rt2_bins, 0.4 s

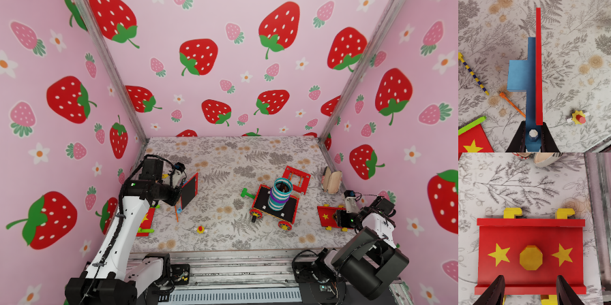R 196 -453 59, 49 -6 -87, -9 -100 1, 51. L 253 257 191, 45 -26 -86, -49 -87 0, 14. Camera -132 66 863, 67 -2 -74, -2 -100 1

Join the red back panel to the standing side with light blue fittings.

0 131 128 125 128 127 129 105 128 128 128 128 128 128 255
